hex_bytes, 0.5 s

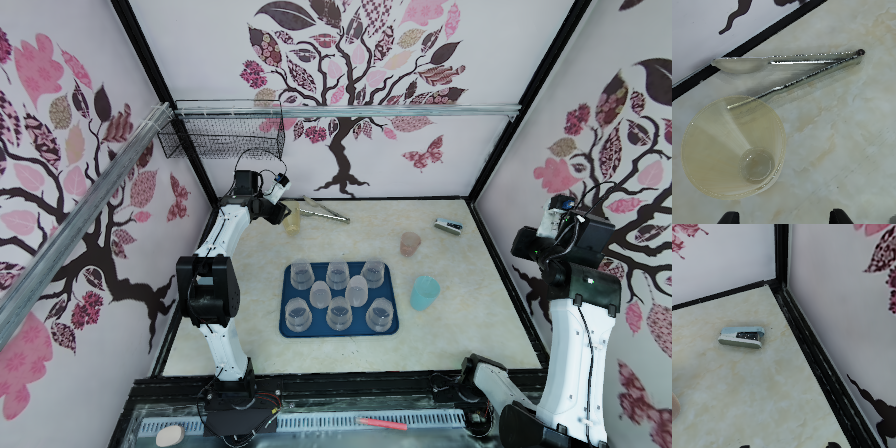R 468 517 403, 28 51 81, 94 1 -33, 30. L -172 672 632, 43 67 60, 79 4 -61, 39. Camera 878, 1 76 65, 100 -1 0

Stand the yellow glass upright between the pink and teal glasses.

800800800800800800AB788C797B2C82082B80D8DC
